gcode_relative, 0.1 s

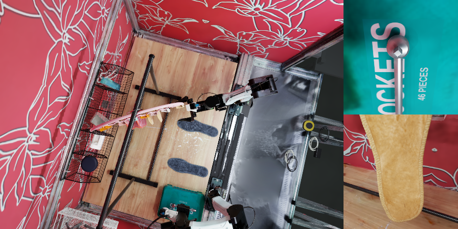R 348 -110 191, 88 47 -2, 47 -88 0, 92. L 187 414 134, -1 -1 -100, 5 -100 1, 62. Camera 350 20 1314, 3 -9 -100, -96 -27 0

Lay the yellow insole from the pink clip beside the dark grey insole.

T1 G91 G1 X10.6 Y5.8 Z5.1 A-0.2 B-0.4 C0.5 S92.8
T2 G91 G1 X0.0 Y0.0 Z0.0 A0.0 B0.0 C0.0 S62.3
